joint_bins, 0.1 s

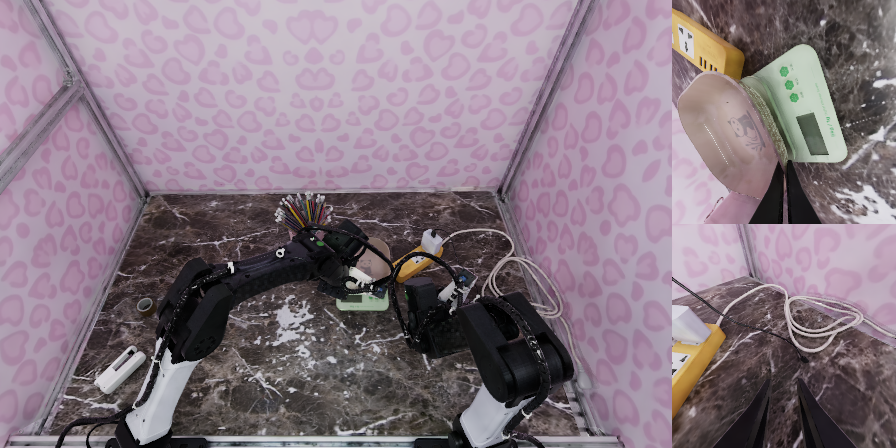R joints 16 95 24 26 53 39, 329 -347 57, 63 -65 -44, -72 -69 -1, 28. L joints -48 129 104 -41 -5 70, 371 -76 66, 32 -24 -92, -84 38 -39, 5. Camera -132 -66 886, 64 2 -76, 1 -100 -2

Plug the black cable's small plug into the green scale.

125 132 132 124 129 119 78 128 128 128 128 128 128 0
